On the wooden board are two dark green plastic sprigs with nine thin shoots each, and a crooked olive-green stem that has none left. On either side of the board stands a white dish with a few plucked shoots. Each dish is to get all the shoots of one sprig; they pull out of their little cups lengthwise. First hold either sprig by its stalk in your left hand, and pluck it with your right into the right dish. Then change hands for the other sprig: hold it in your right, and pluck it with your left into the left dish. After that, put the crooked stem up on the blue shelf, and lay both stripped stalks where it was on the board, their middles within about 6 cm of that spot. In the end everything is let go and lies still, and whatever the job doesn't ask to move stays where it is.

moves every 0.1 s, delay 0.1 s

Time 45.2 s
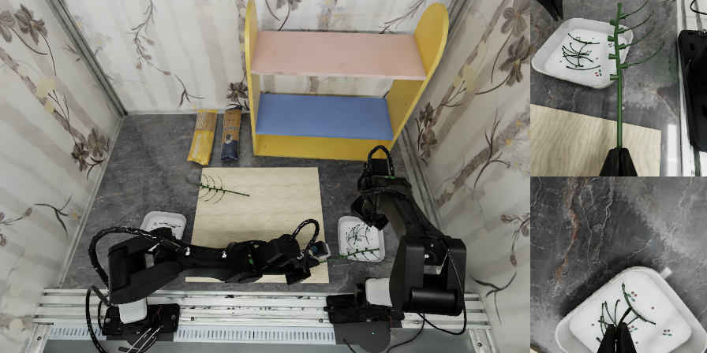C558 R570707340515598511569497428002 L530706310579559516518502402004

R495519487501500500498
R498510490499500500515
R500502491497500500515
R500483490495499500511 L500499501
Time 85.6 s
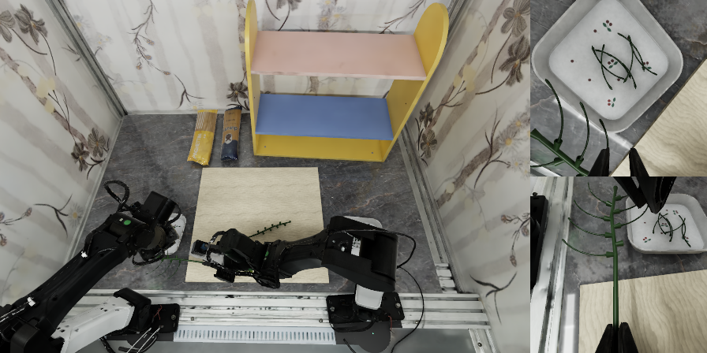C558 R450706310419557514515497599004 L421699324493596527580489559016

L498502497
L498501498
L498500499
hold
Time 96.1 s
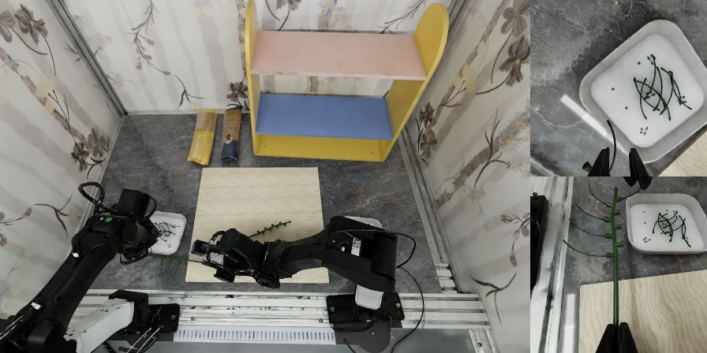C558 R450706310419557514515497599004 L407701325488596525573492568016

L500497502
L500498502
L500498502
L500498502
L500498501
hold
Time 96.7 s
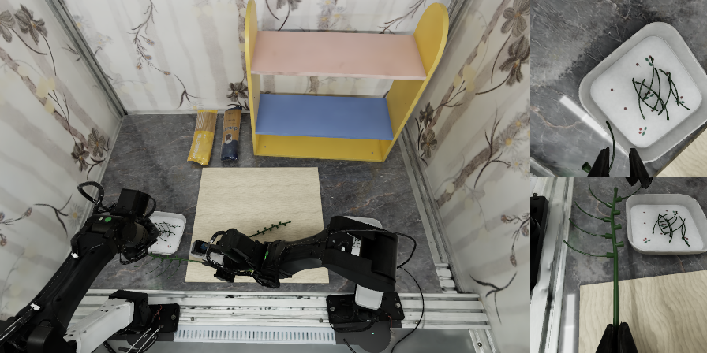C558 R450706310419557514515497599004 L407700325488596525573491567016

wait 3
L500509496494500501500
L500517493488500502500
L499522490485500502500
L499521489485500502500
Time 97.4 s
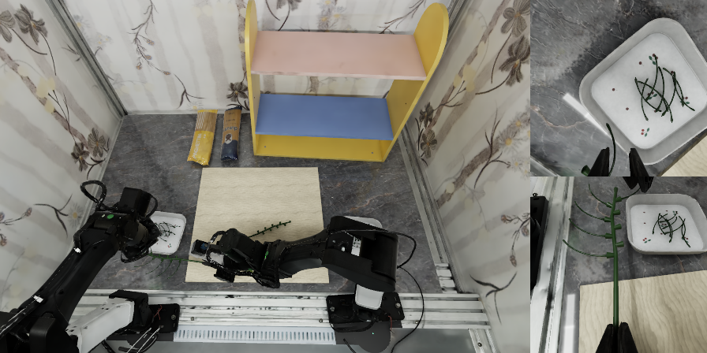C558 R450706310419557514515497599004 L407704324487598517573498568016

L499512491490500502496
L499508492493500501500
L500504494496500501485
L500503495497500501487
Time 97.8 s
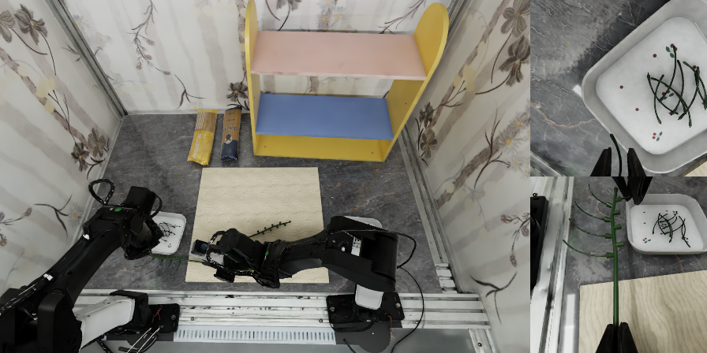C558 R450706310419557514515497599004 L407706324486598512573502568008

L497494516499502501500
L493486536500503500500
L485481559
R500502496 L479480571
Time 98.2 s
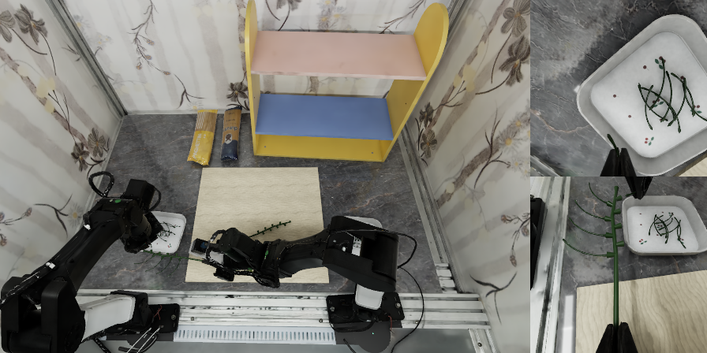C558 R449705311419557515516497599004 L405702333486598512574502568003

R500502497 L482490556499501501498
R500502498 L488497540498499500498
R501502498 L505520507500498501498
R501502499 L517539486503496502498
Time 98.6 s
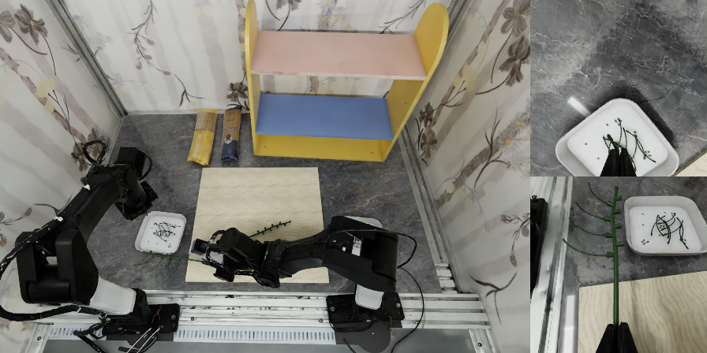C558 R449705310419557514515497599004 L400698351486598515573500568003

R501502499 L518551472499497503498
R501502499 L516547473496498503498
R501502500 L504525486497498503515
R501502500 L498512489496498503515
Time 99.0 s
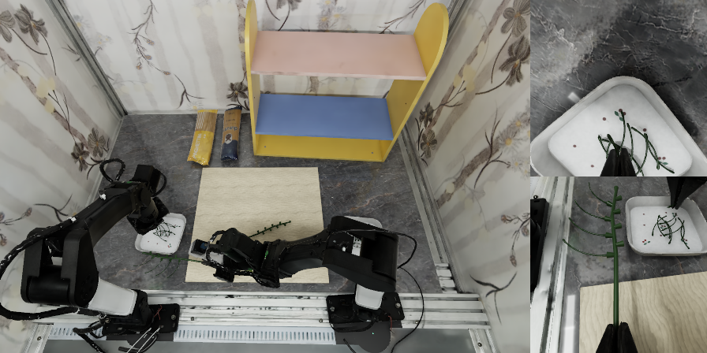C558 R449705310419557514515497599004 L406711343486598512573502568005

R501502501 L497493486494499503512
R501502502 L497477483494499503500
R505502516500504500497 L503460485495505500500
R509502529500507500497 L510449487497512497500
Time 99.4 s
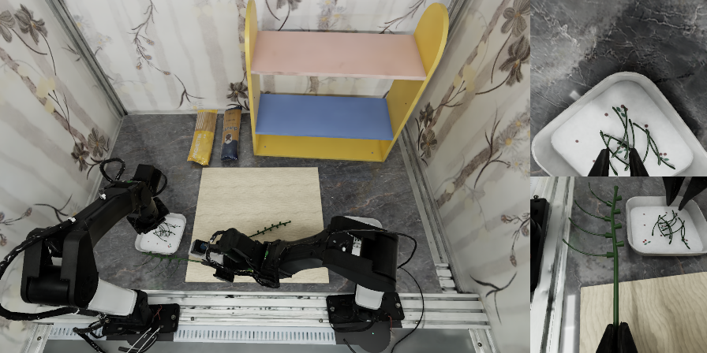C558 R449705310419557514515497599004 L406708342485598510573504568016

R516502549500512500497 L523456492501527494500
R523502564500517500497 L535470495503540493500
R527502567500518500497 L547491495505552491500
R529502563500517500497 L554504497508560490500
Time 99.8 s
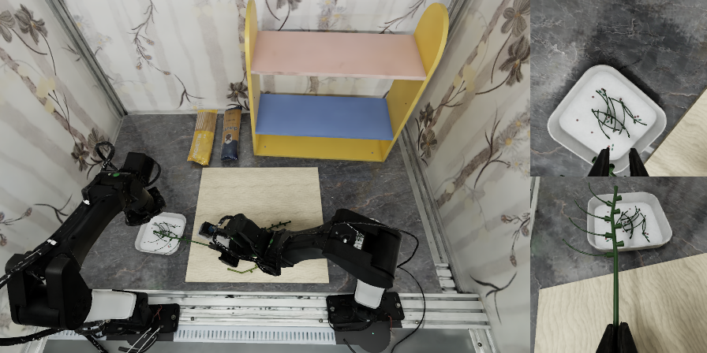C558 R454705325421557524528498596004 L412693344495598520587495548016

R525502548500514500497 L555507497510563490500
R520502536500510500497 L556507495510564490500
R509502514500504500497 L555504497511562489500
R500502499500500500497 L555504498510562489500
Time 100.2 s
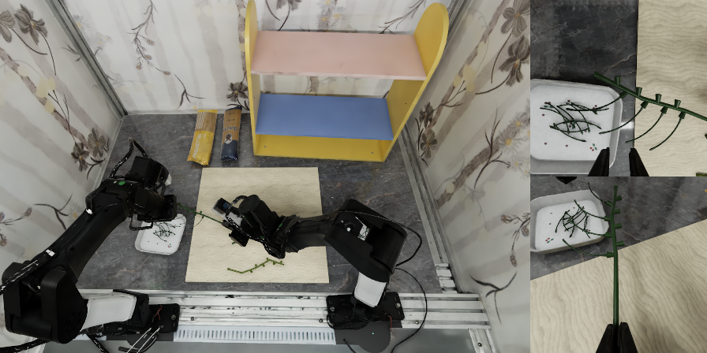C558 R462705340426557536542497591004 L427693344518595525598484491016

R498502495 L550503498510556490500
R500502498 L547501499509552491500
R501502500 L537497502508538493500
R501502500 L530494505506526495500
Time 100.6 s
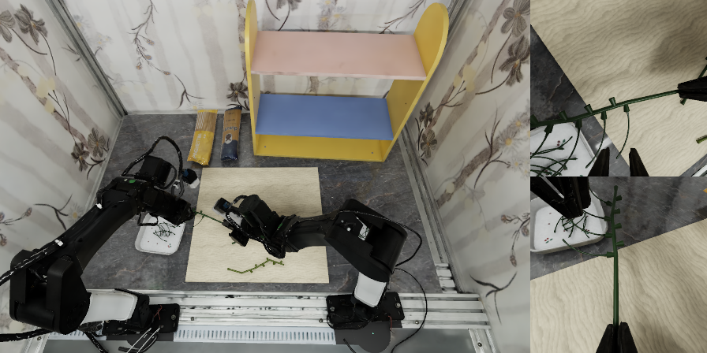C558 R462705340426557535541497591004 L440694343538591516576479439016

R501502500 L514510498499512498500
R501502500 L501525491491503500500
R501502500 L498525490491500500500
R501502500 L500520490493500500500
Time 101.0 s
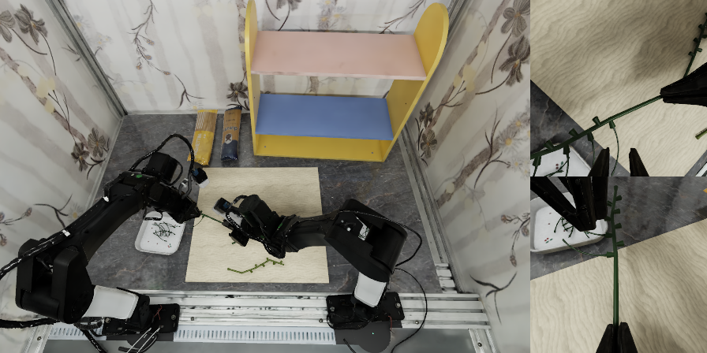C558 R462705340426557535541497591004 L443696344539591512571478433016

R501502500 L501513491495500499500
L502509493496500499500
L502509493496500499500
L502509493496500499500
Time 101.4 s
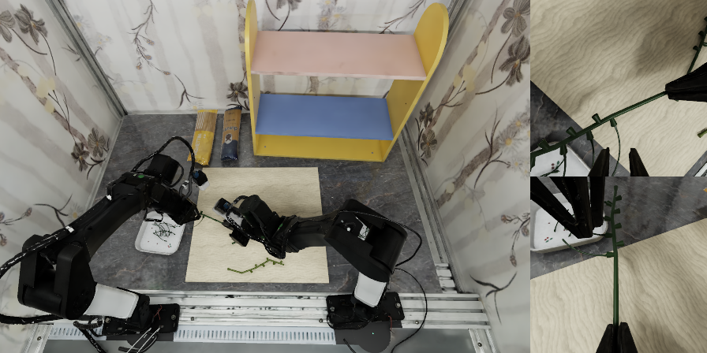C558 R462705339426557535541497591004 L442697343539591511571478433016

L502509494497500499500
L502507495
L502503498
hold
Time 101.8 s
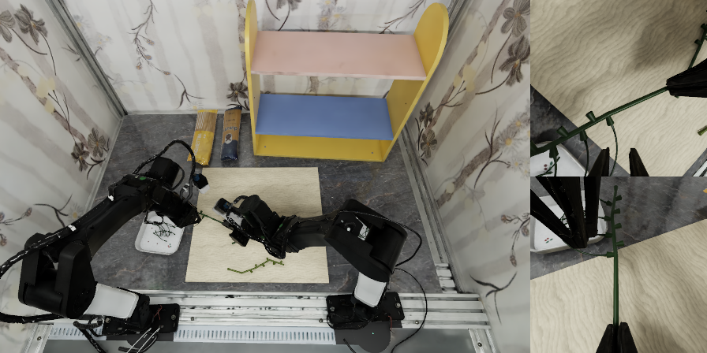C558 R462705339426556536541497591004 L442699342539592509571476434016

hold
hold
hold
L499509498496500501500
L499518497492500502500
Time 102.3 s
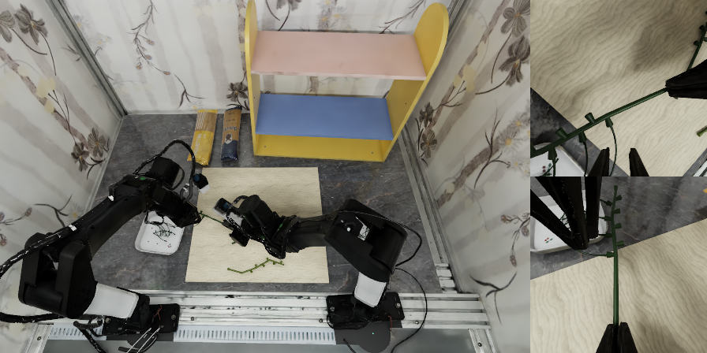C558 R462705339426556536541497591004 L443699342540591508571475434016

L499522496490500502500
L499520495491500502500
L499511497495500501496
L500504498
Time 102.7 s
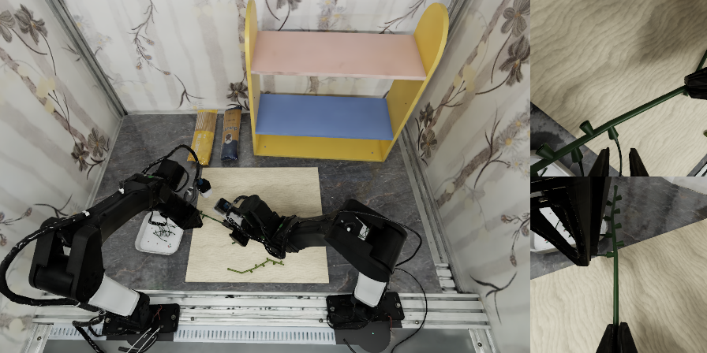C558 R462705339426556536541497591004 L442706341537593499572470437016

L501500497499500500485
L502499496499501500487
L492497477498502501500
L482496458496503502500
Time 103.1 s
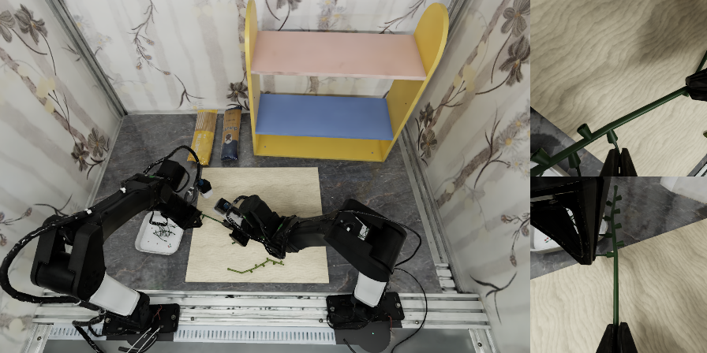C558 R462706339425557535541498591004 L443707340538592498571469437004

L469497434496503502500
R501499503 L461497420495504502498
R501499503 L464498434498504501498
R500499502 L472498452499506501498
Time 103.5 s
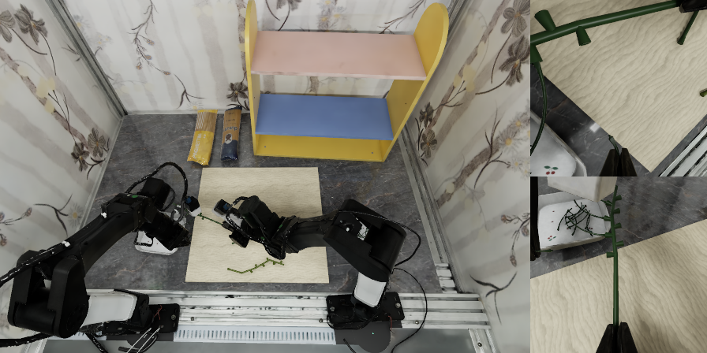C558 R461706339425557535541498591004 L432706321537593497572469438003

L471499500503507500498
L466501536505507501498
L460507551504505502498
L460508554506505503498
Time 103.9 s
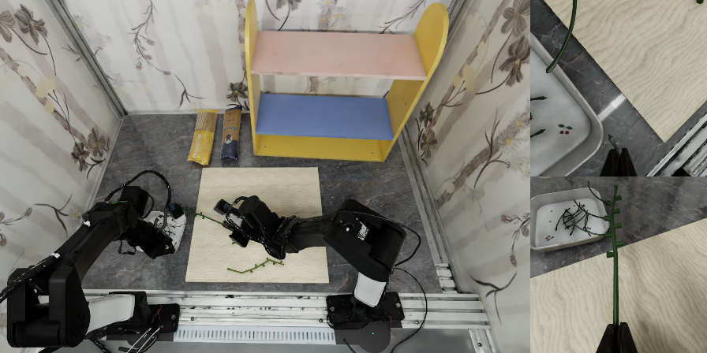C558 R462706339426557535541497591004 L422709326538592496572468439003

L468511538505505504498
L475514524502504504498
L486507508500503504515
L492499500498502503515
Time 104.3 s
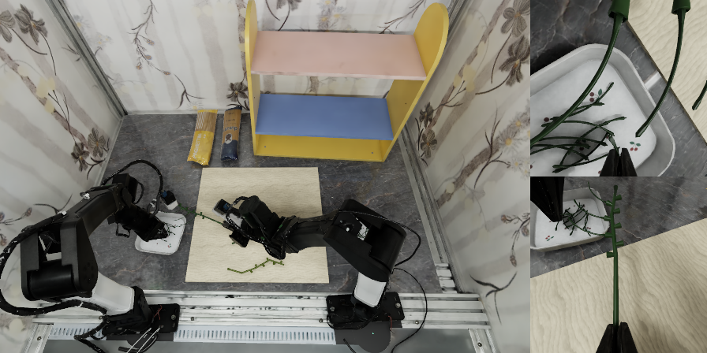C558 R462706339426557535541497591004 L415713335537593498572469438004

L496482492497501503511
L498469485495501502500
L503455488497500502500
L508445493500499503500
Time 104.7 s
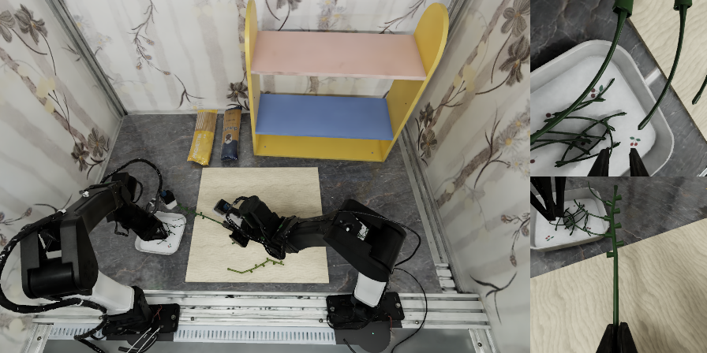C558 R462706339426557535541497591004 L415708334537593497572469439017

L521450514510500505500
L532459531518502507500
L544472536521505507500
L548479541524505506500
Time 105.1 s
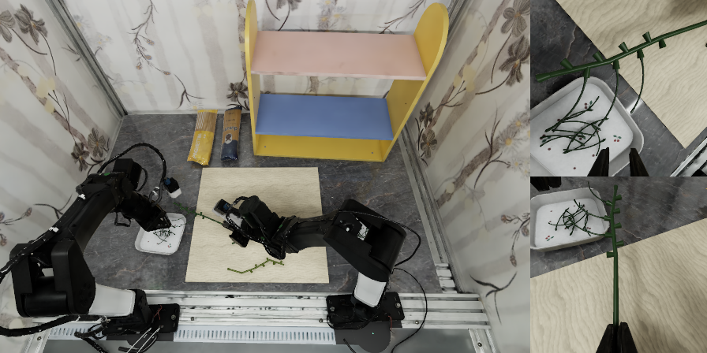C558 R462706339426557535541497591004 L425697340534594507570480431017

L538483533520504505500
L527484526515503505500
L509499510504501503500
L498515498495502501500
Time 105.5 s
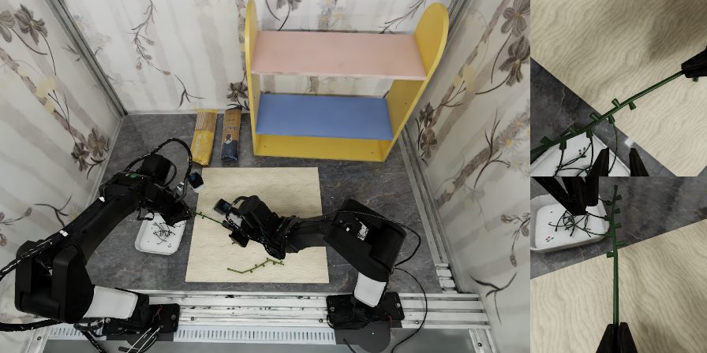C558 R461706339425557535541497591004 L437695345533593515565490424017

L495516496494501501500
L497511496496501501500
L498502498
L499498500
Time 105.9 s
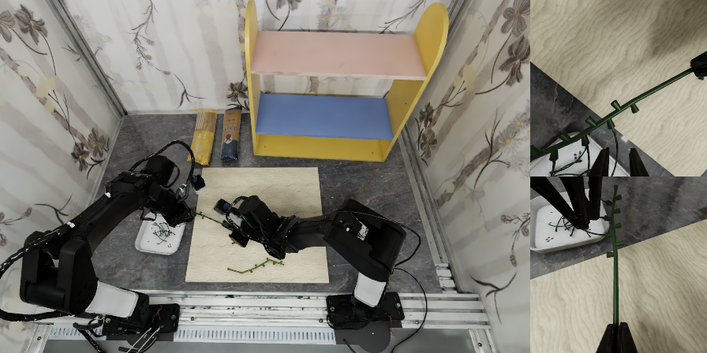C558 R461706339425557535541497591004 L436700344532594510565486425017

L499498500
L499498500
L499498500
L499498500
L499498500
L499498500
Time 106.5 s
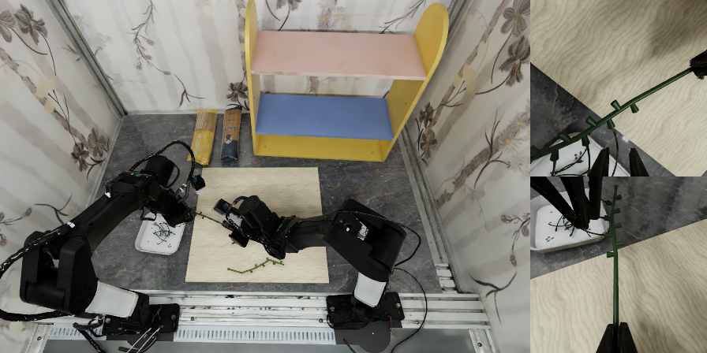C558 R461706339426557535541497591004 L436700344532594510564486424017

hold
hold
hold
hold
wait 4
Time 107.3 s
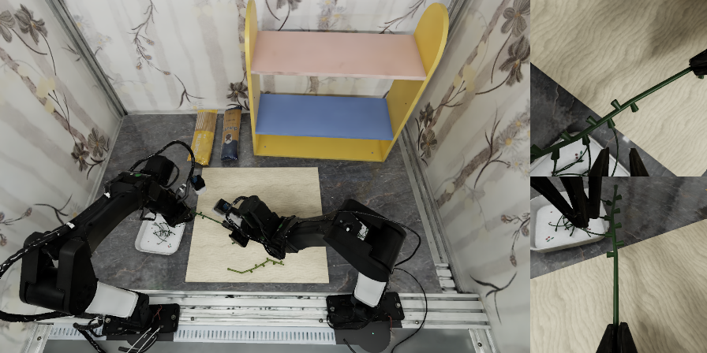C558 R461706339426557535541497591003 L436699344532594510564487424017

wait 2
L499508499497500501500
L499517497493500502500
L499522496491500502500
L499526495489500502500
L499520496492500502495
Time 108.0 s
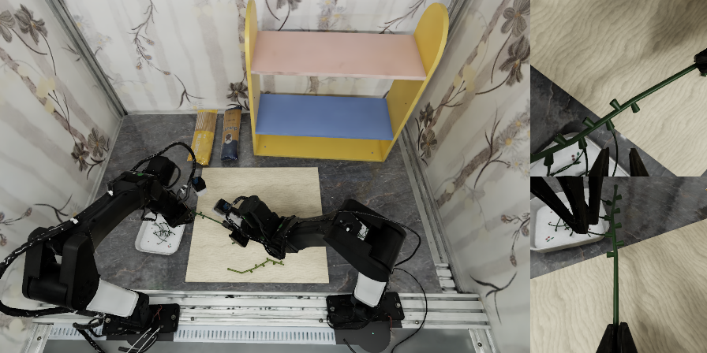C558 R461706339426557535541497591003 L436703343531595505564483425017

L499513497495500501495
L499509497496500501485
L499508497497500501488
L489505478495502501500
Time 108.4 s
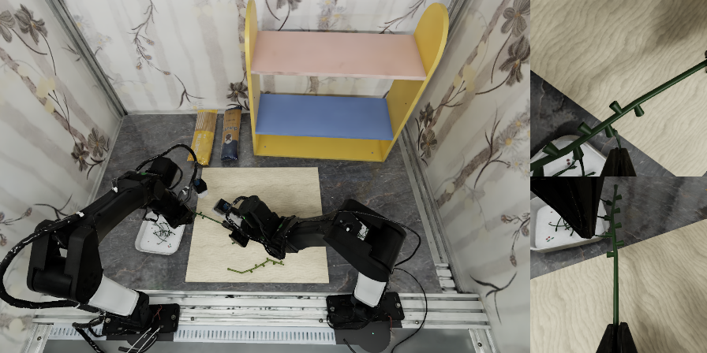C558 R461705339425556535541497591003 L436704342531595502564481426002

L478503460494504502500
L465502438494505502500
L458499427495505501499
L464500440497504500499
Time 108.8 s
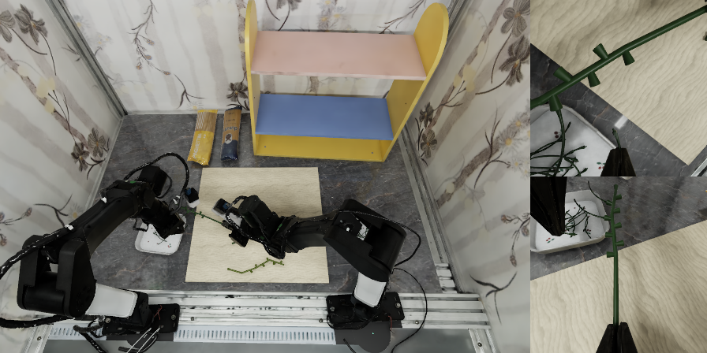C558 R461705339425557535541497591003 L428705332530595500564480426002

L472503456498504500499
L479508501501504500499
L480512537504503500499
L483517545503502500499
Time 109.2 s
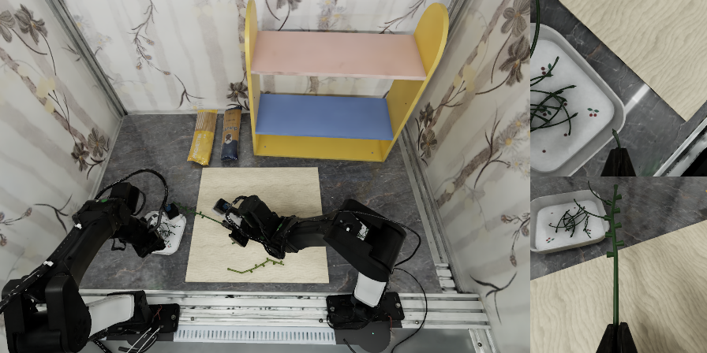C558 R461706339425557535541497591003 L418705323529596500565480426002

L486517545505502501499
L491516530505502501499
L494516518502501500499
L497509507499500500516
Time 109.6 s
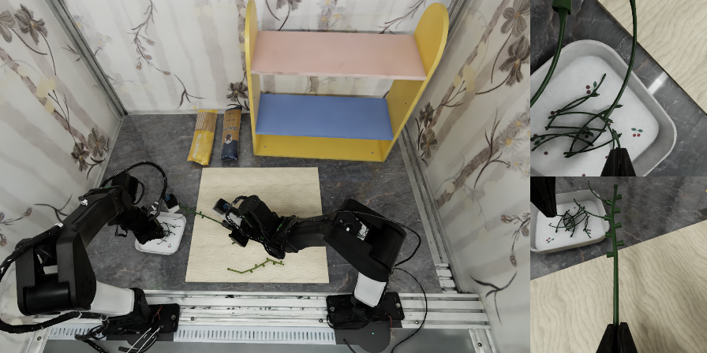C558 R461706339425557535541497591003 L414710334529596502564482426002

L499503499497500500516
L502485491496500499512
L504471486494500499500
L510455498501500501500
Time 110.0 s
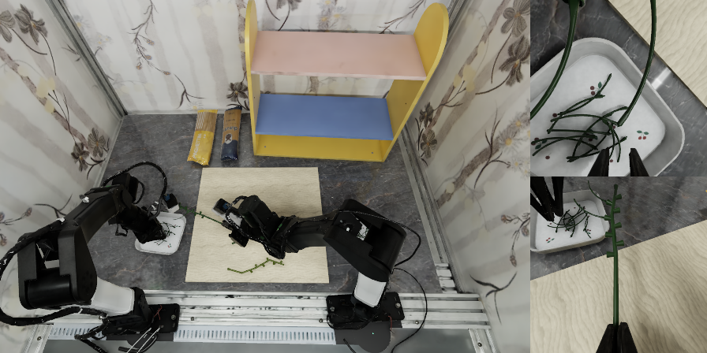C558 R461706339425557535541497591003 L413710334530596500564480426017

L516446510507500503500
L531454535519504505500
L541466555528507507500
L539484548523507506500
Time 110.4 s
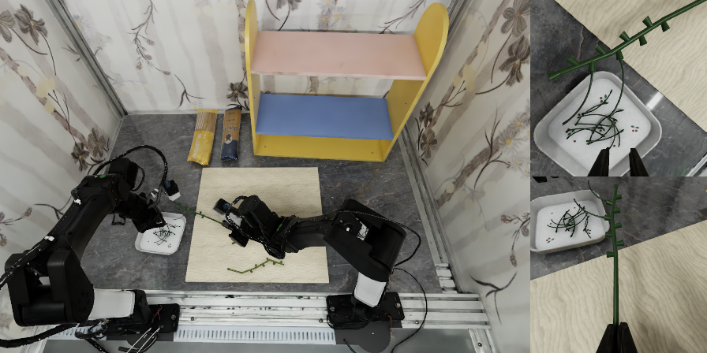C558 R461706339425557535541497591003 L419695340527596511561492421017

L531492540518505505500
L515508519505502502500
L505524501494502499500
L501524497493501499500
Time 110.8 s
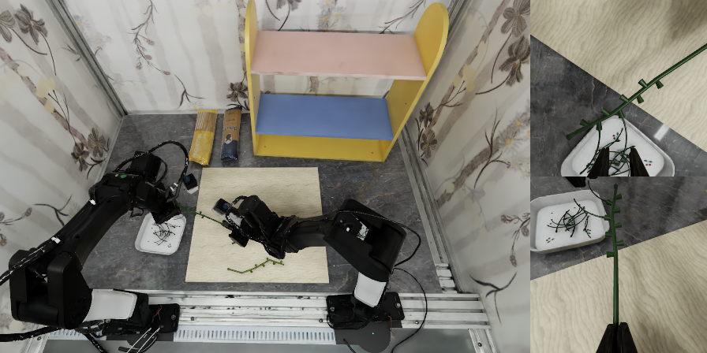C558 R461706339425557535541497591003 L429695347524595520554504416017

L502517497495501499500
L503508500
L503505501
L503505501
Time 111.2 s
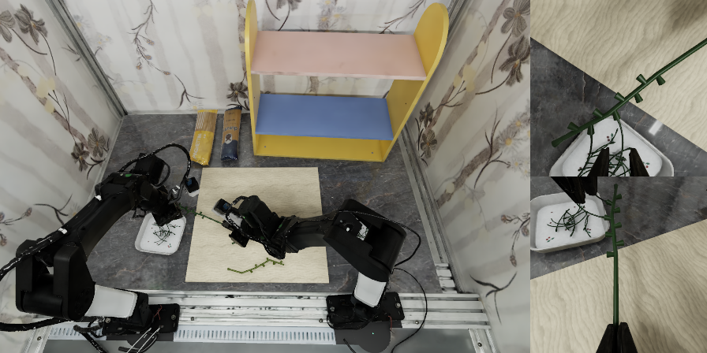C558 R461706339425557535541497591003 L428698346524596517554501416017

L503505501
L503505501
L503505501
L503504500
L502503499
hold
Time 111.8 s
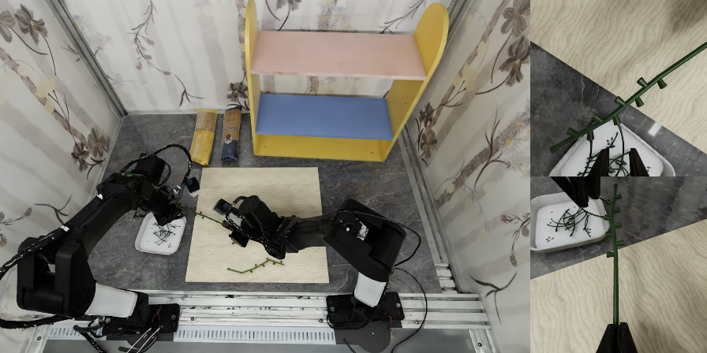C558 R461706339425557535541497591003 L429699346525596516553501415017

hold
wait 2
L500508498497500500500
L499516497493500501500
L499520496491500501500
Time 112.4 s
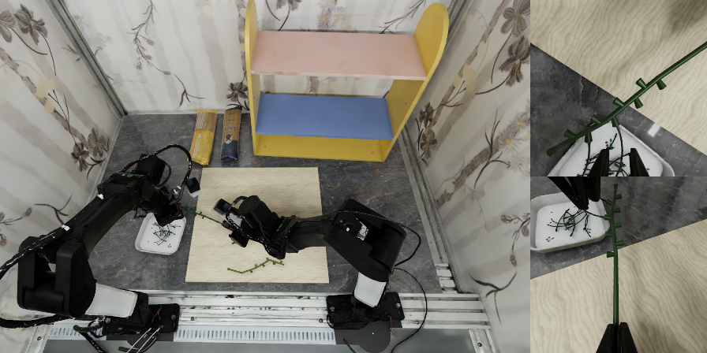C558 R461706339425557535541497591003 L429700346525596515553499415017

L499519495492500501500
L500510497495500501496
L500504498
L500501499499500500485
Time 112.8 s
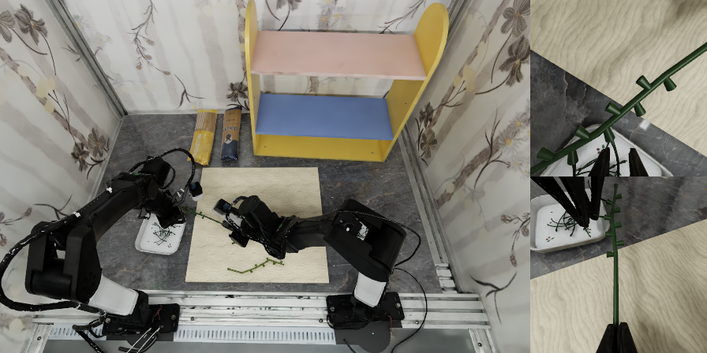C558 R461706339425557535541497591003 L429706345524597507553493416015

L499500499499499500487
L489496480498502500500
L478494461496505501500
L463492441496506501500
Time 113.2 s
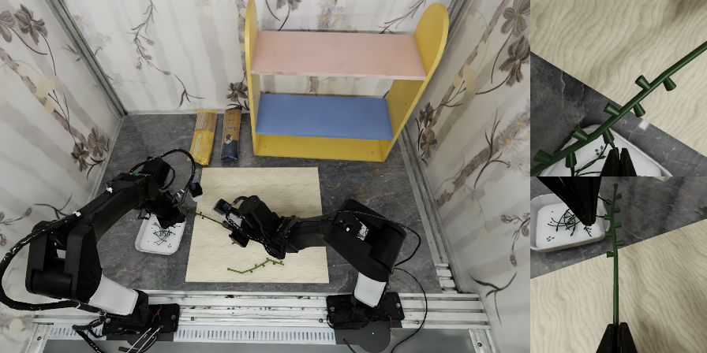C558 R461706339425557534540498592003 L428706343525597507552492415003

R500499502 L453491429495505501498
L459493445498503501498
L469496463500502500498
L486513501502501501498
